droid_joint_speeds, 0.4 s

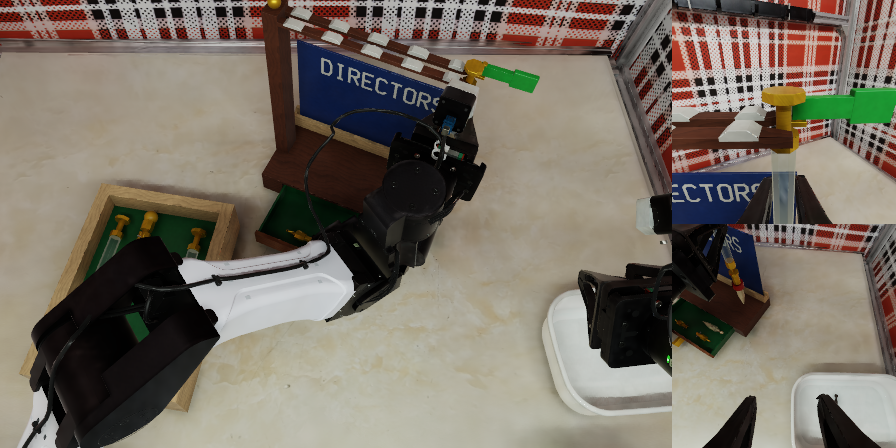R joints 8 33 53 -60 2 0, 196 -286 258, 76 6 -65, 9 -100 1, 42. L joints -57 127 86 45 -32 4, 412 -166 246, 91 -42 6, -42 -91 -1, 14. Camera -6 0 755, 47 -4 -88, -2 -100 3

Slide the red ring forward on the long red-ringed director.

[0.00, 0.00, 0.00, 0.00, 0.00, 0.00, 0.51, 0.14, -0.12, -0.22, 0.09, 0.15, -0.01, 1.00]
